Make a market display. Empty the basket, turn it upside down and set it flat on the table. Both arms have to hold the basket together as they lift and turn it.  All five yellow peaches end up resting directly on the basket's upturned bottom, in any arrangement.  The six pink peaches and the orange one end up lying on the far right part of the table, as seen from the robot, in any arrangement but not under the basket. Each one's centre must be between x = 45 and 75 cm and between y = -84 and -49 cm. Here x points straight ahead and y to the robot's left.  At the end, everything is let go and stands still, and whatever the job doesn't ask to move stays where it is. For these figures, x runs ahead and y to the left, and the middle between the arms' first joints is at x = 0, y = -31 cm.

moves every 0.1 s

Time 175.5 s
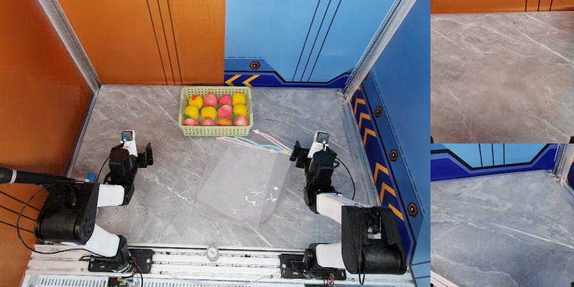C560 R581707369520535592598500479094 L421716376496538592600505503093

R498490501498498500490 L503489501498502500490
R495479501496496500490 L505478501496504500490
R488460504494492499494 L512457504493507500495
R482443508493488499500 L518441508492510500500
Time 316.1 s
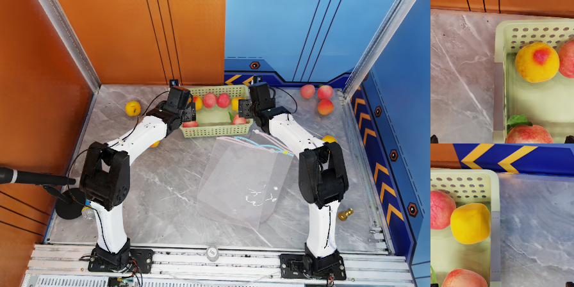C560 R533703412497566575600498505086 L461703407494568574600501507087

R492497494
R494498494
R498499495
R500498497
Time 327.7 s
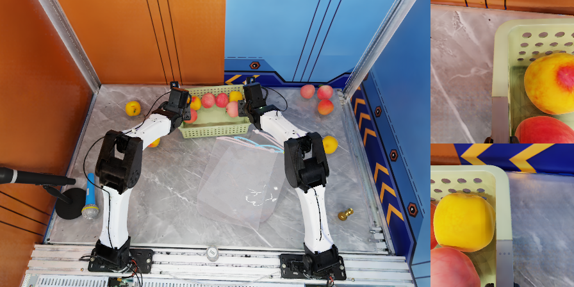C560 R529718425494567574600500508011 L458718420493567574600501509011

R502501499
R502501499
R502501499
R502500499
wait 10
R501500500500500499516 L499500500500500500516
R501500500500500499516 L499500500500500500516
R501500500500500501514 L499500500500500500514
R497498501500500505500 L503500499
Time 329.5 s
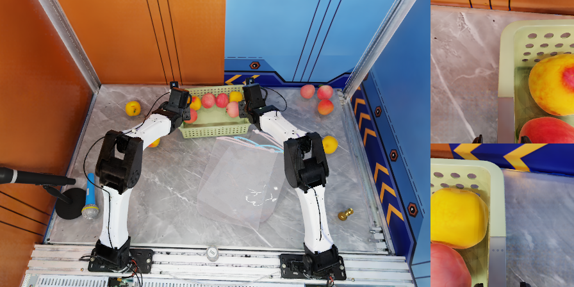C560 R530719424498568573599494509026 L457718420491567574599503510026

R496489498500500506500 L504491496
R495478496500500507500 L505482493
R496468493500500506500 L504471491
R496460491501500506500 L504459490501501497500
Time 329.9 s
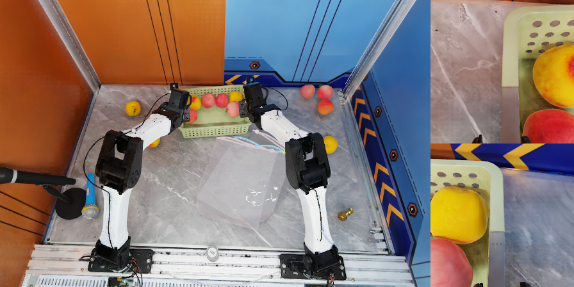C560 R530715423498569573599494508026 L457719418490570571599505510026

R496457491501500506500 L502447489503502497500
R496458491501500505500 L499440488504502496500
R493459493499502503500 L485448486503503496500
R491456495498504502500 L473459484501505496500
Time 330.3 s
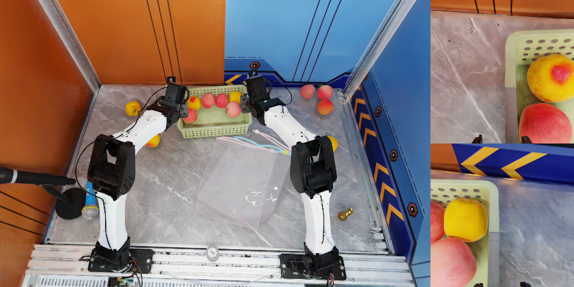C560 R531703420498568573600495508026 L455707415491568572600503509027

R490458497498504501500 L470472484500506497500
R482476489497506500500 L463481481498506497500
R476500481494507498500 L466484480497508498500
R469516475492508497500 L468482478498509497500
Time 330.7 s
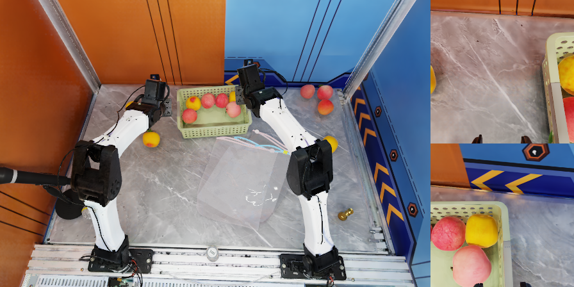C560 R524692418502568574600493505026 L441703412493571570600503507027

R474517481493507498500 L478481482499509497500
R480525489495508498500 L478480482500509497500
R488534494495508498500 L478481483499509497500
R491538497495509498500 L475483481499509497500
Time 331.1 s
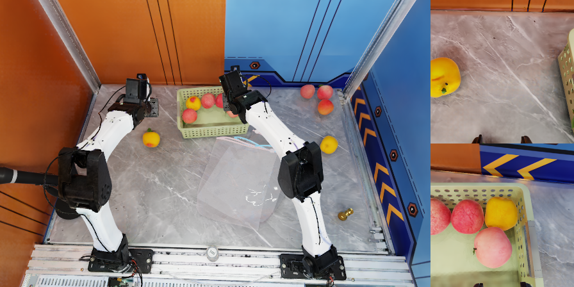C560 R516695413507570571599489502026 L431699408496572569600503502027

R490536498495508498500 L475483482499508497500
R489533499496507499500 L488487485500507497500
R489529500498505500500 L502489489500507497500
R493526501498505501500 L508492491501506497500
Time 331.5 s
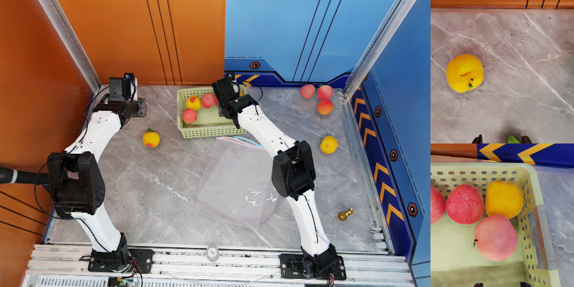C560 R513702411512572568599486498026 L423697406497573568600503501027

R496525502499505501500 L509492492501505497500
R496526503498505501500 L508491493502504497500
R494528503498504500500 L507491493502503497500
R493528502498503500500 L506491495502503497500
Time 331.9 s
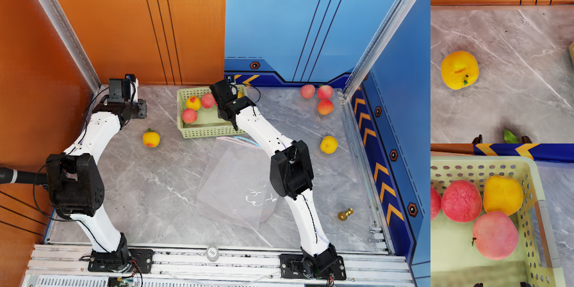C560 R513705411514573567599485496026 L424696405500573568600502498027

R493525502499503501500 L504492498502502498500
R493521503499503502500 L502497500
R495519504499503502500
R496519504499503502500
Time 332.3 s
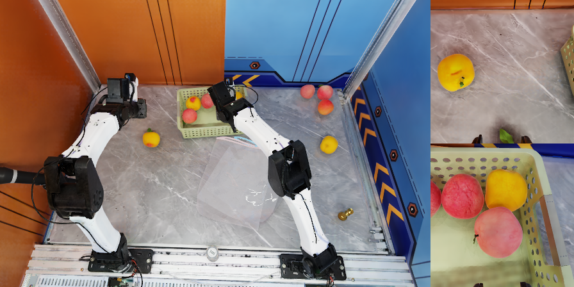C560 R513707411515573567599484495026 L425695404503573569600500496027

R496517504499503502500
R496514504500503502500
R496513504
R496513504
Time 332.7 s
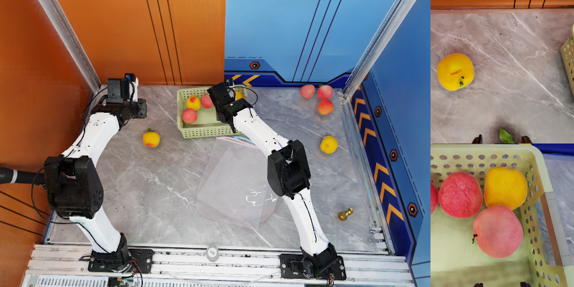C560 R513709411516573566599484494026 L426695404503573569600500496027

R496512503
R496506502
R497499502
R498495502
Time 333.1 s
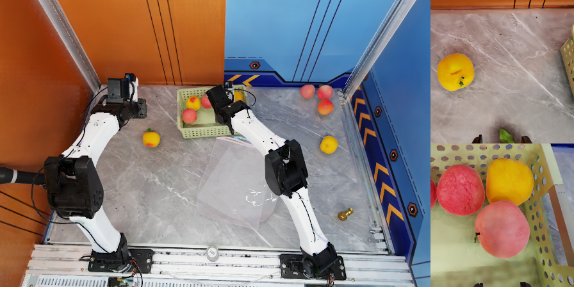C560 R512712411516574566599485493026 L426695404503573569600500496027

R499496502
hold
hold
hold
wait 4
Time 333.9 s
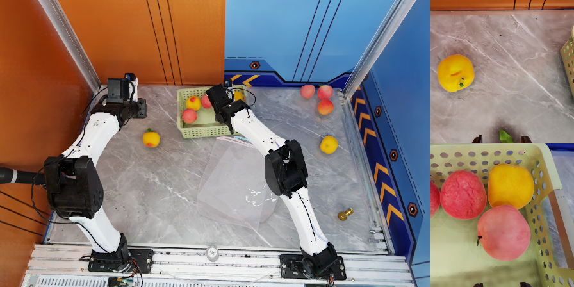C560 R511711412515573566599486492026 L426695405503572569600500496027

R501501499499499499540
R501501499499500499540
R501501499499500499534
R501501499499500499514
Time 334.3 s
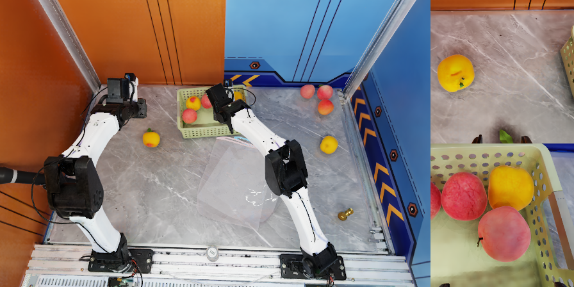C560 R511711412515573567599486492074 L426695405503572569600500496027

R503511505498500499508
R504520510
R506530517497500500500
R507534520496500500500
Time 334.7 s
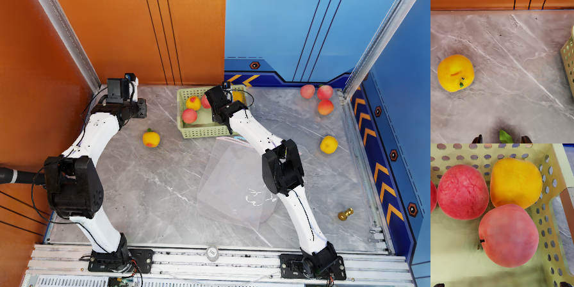C560 R511717414516574565599484493078 L426695405503572569600500496027

R507523518
R506517516
R503513512
R499508510499498502500
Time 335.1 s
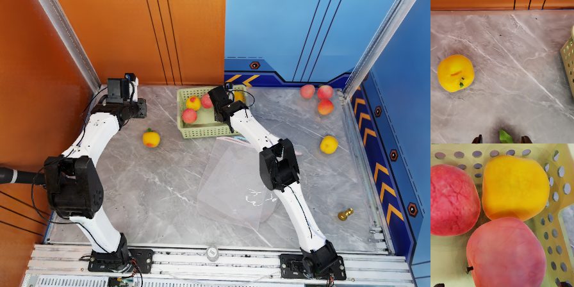C560 R513723420517574565598485492078 L426695405503572569600500496027

R500511509
R502513509
R503512509
R504510506
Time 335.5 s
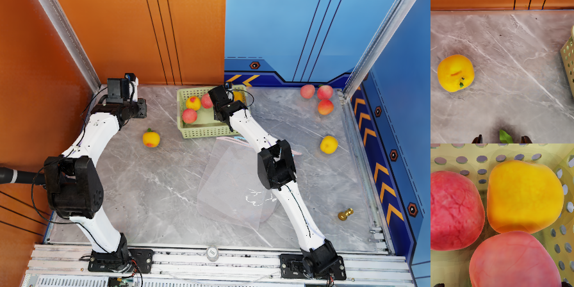C560 R513726423516574565599485492078 L426695405503572569600500496027

R503509504
R502508504
R501508506
R502510505
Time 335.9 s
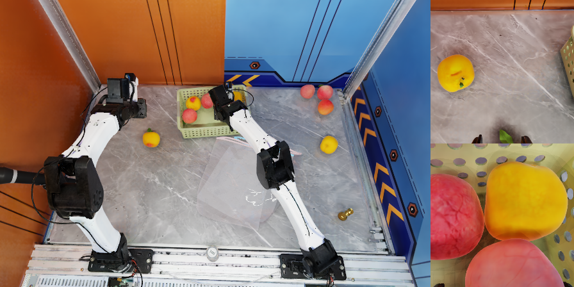C560 R513727424516574565599485492078 L426695405503572569600500496027

R503511505
R503510502
R502508500497499501500
R501505499
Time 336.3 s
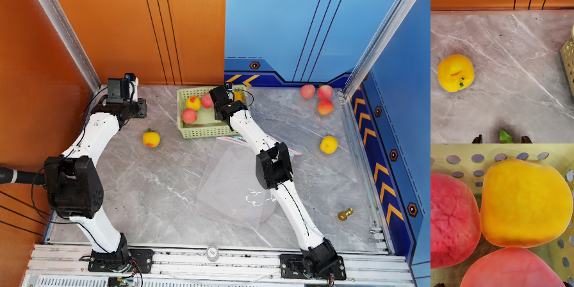C560 R513729425517575564599485492078 L426695405503572569600500496027

R501503500
R501503500
R502504499
R502504499
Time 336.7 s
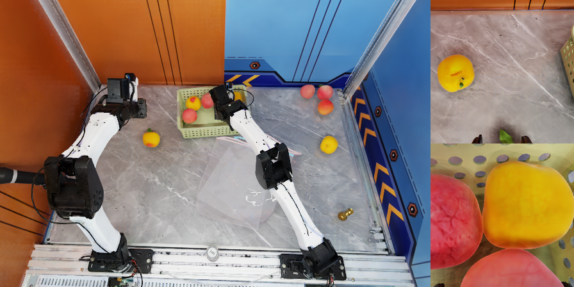C560 R513729425516575564599485493078 L426695405503572569600500496027

R502504499
R501503499
R500502499
hold
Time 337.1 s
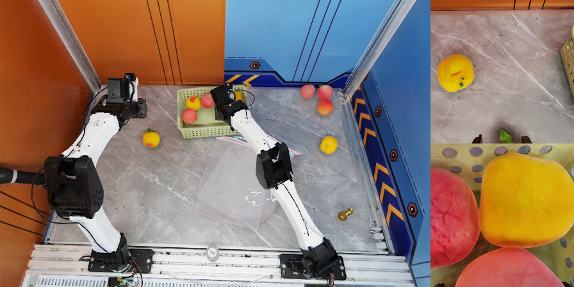C560 R513730425515576563599486493078 L426695405503572569600500496027

hold
R500499500501500500495
R500499500501500500495
R500497501501500500492
R499489503502500501492
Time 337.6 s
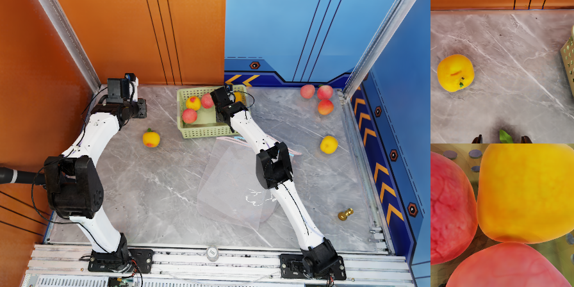C560 R514733425516577562599485494071 L426695405503572569600500496027

R499489502502500501492
R499490502502500501492
R499493502502500501492
R499493501502500501492
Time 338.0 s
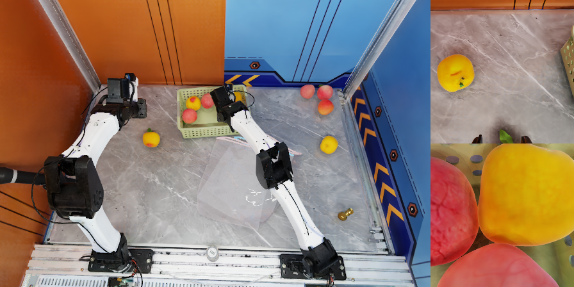C560 R514732425515577562599485494059 L426695405503572569600500496027

R499493501502500501492
R499493501501500501492
R499493502501500501492
R499494502501500501492
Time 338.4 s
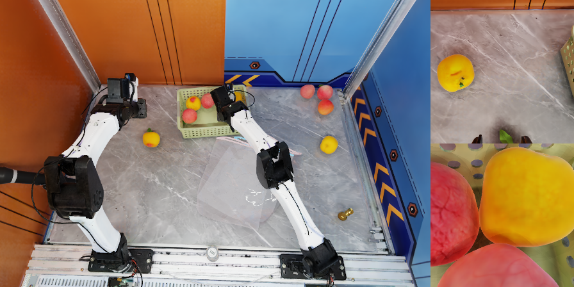C560 R513731425515576563599486494055 L426695405503572569600500496027

R499497501501500500495
R500500500500500500506
R500500500
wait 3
R500492497
R499483494
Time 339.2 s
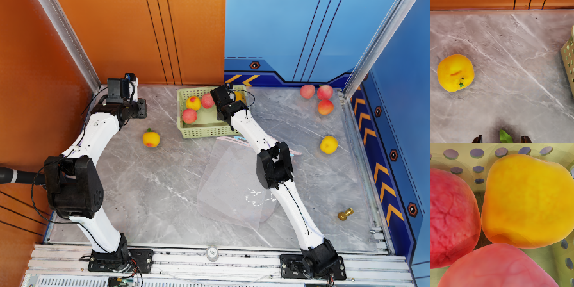C560 R513730425515576564599486494055 L426695405503572569600500496027

R498474491
R497467489
R498465488
R498464489501501500500
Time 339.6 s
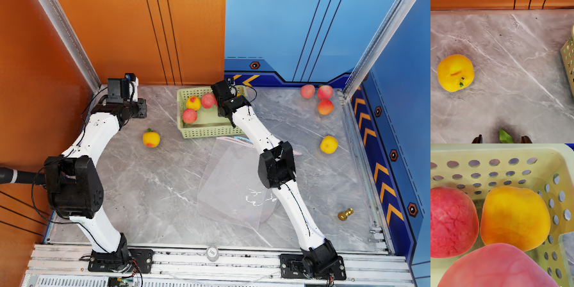C560 R514720424515575564599486493055 L426695405503572569600500496027

R497457491504501502500
R496449493507501503500
R497450495508501503500
R498456497507502503500
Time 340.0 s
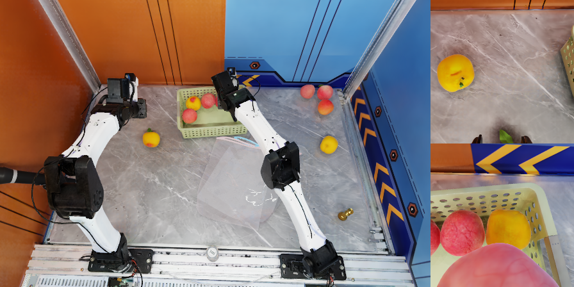C560 R513704423512571569599491493055 L426695405503572569600500496027

R498468498506503502500
R498475498506503502500
R509474496504505502500
R520468495503505502500
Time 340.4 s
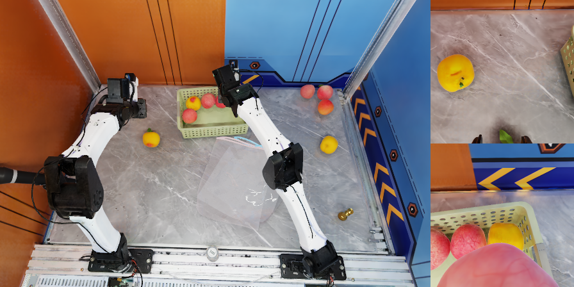C560 R514695422511568573599493491055 L426695405503572569600500496027

R532470496501506501500
R543480495497506499500
R550495497493506498500
R550510496492504498500
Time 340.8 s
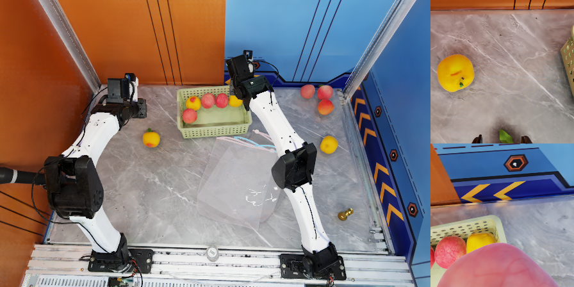C560 R527685421515567572599495484055 L426695405503572569600500496027

R546518494493502498500
R541516493496501499500
R525501501
R524494505505500503500
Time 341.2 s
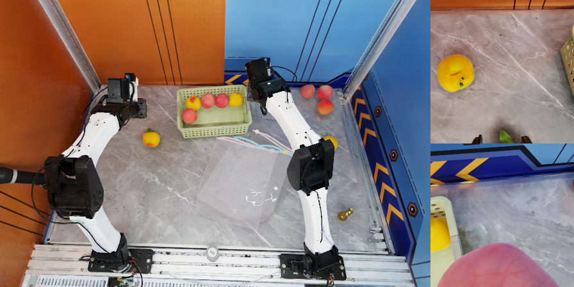C560 R541691417520573566598491481055 L426695405503572569600500496027

R528496505505500503500
R536502502503500503500
R530502503503500502500
R530501504504500502500
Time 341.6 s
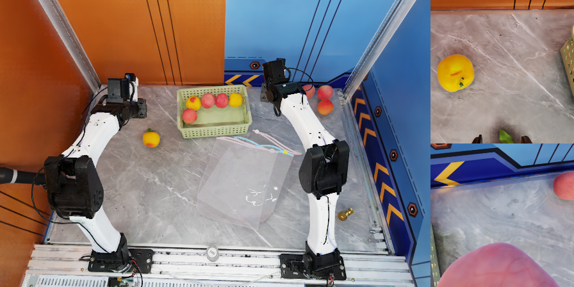C560 R554691416520572566597492478055 L426695405503572569600500496027

R529501504504500502500
R534503502503500502500
R526502503503500502500
R530502503503500502500
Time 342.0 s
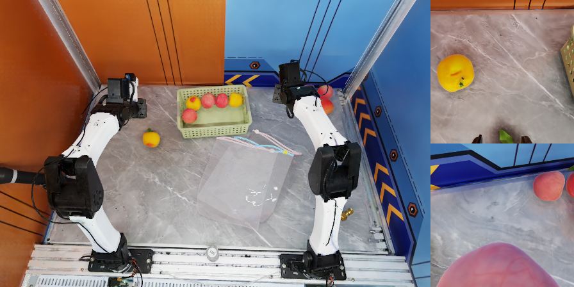C560 R565692416521572566597494476055 L426695405503572569600500496027

R531503502503500502500
R536504500
R529502501
R530502502503500502500
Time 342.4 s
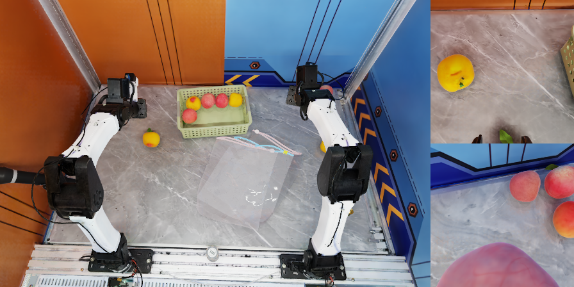C560 R577693414522572566596495473055 L426695405503572569600500496027

R529503502503500502500
R534505500
R527504501
R531503501502500501500
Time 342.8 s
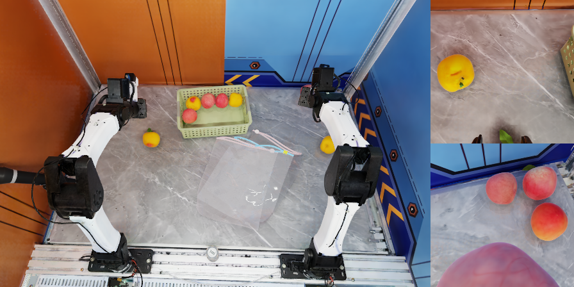C560 R589695413523572566596496471055 L426695405503572569600500496027

R531503501
R535505500502500502500
R528505500
R529508500
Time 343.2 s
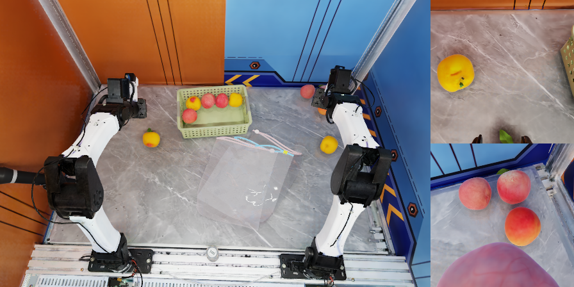C560 R601695412524571566595497468055 L426695405503572569600500496027

R529513501502499501500
R533518500501499501500
R525516501
R521526502498499502500
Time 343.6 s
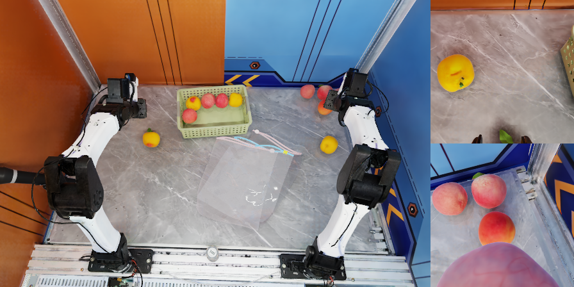C560 R611696410525570566594498466055 L426695405503572569600500496027

R516540503494498503500
R512548503491497504500
R510559503489497505500
R510559502489498505500
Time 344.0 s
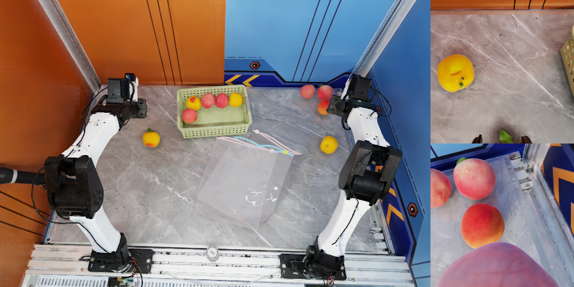C560 R617706410523575562594499466055 L426695405503572569600500496027

R506547502491498504500
R501543502492498503500
R498540502493498503500
R497537502494498503500
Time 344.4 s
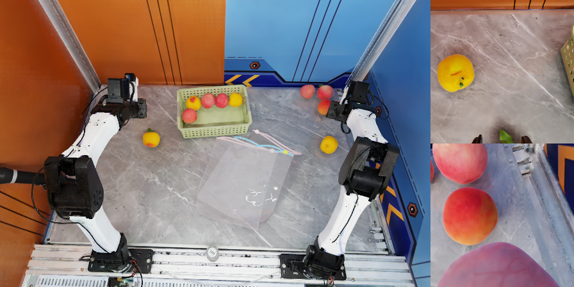C560 R618714410522579558594498467055 L426695405503572569600500496027

R497538502494498503500
R498536502494499503500
R498531502495499503500
R498529502496499503500
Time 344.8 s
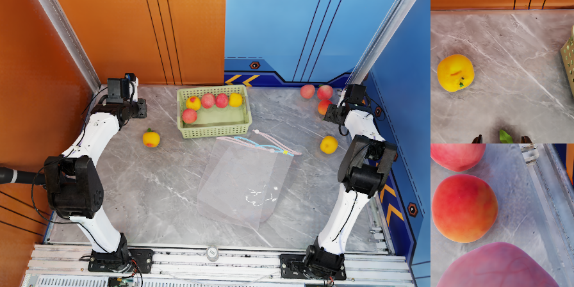C560 R618720410521581555594498467055 L426695405503572569600500496027

R498528501496499503500
R498528501495499503500
R498529501495499502500
R498529501495499502500
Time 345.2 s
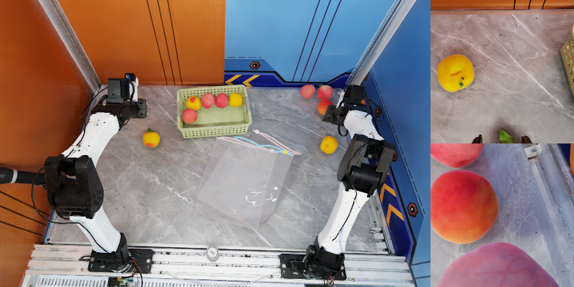C560 R618722410520582554594499467055 L426695405503572569600500496027

R498528499495499502500
R498526500496499502500
R498524500496499502500
R498523500496499502500
